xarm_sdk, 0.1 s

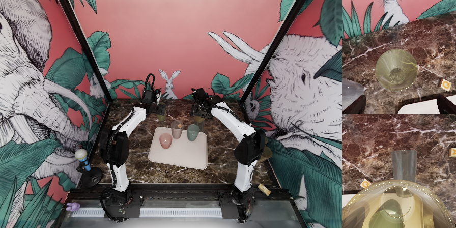R 429 -133 207, 48 -10 -87, -20 -98 0, 81. L 496 142 188, 67 -23 -71, -31 -95 1, 89. Camera -127 64 882, 63 -1 -77, 0 -100 1
right.set_servo_cartesian([428.6, -133.0, 206.5, -180.0, -29.5, -11.7])
right.set_gripper_position(761)
left.set_servo_cartesian([496.3, 142.0, 188.4, 178.8, -44.9, -17.5])
left.set_gripper_position(839)

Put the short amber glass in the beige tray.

right.set_servo_cartesian([383.0, -121.4, 227.6, -180.7, -31.2, -12.8])
right.set_gripper_position(701)
left.set_servo_cartesian([494.0, 146.5, 175.4, 179.5, -41.7, -17.4])
left.set_gripper_position(850)
